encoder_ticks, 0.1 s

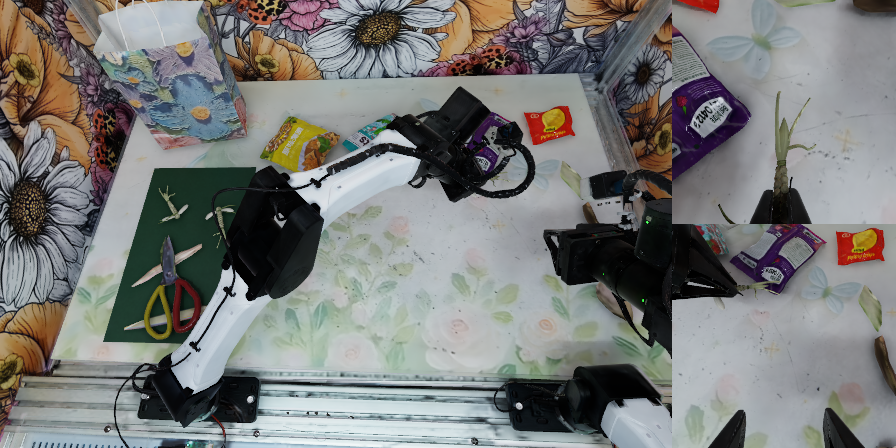R joints 4 37 33 -38 -3 -3, 234 -279 160, 73 11 -67, 14 -99 0, 46. L joints -47 140 123 -36 15 19, 381 -180 84, 19 -60 -78, -95 -31 0, 10. Camera -20 30 702, 45 7 -89, 3 -100 -6
2098,2466,2423,1615,2009,2016,46,1511,3641,3444,1638,2223,2268,10

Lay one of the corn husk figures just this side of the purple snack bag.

2098,2466,2423,1615,2009,2016,46,1491,3711,3493,1681,2213,2238,8
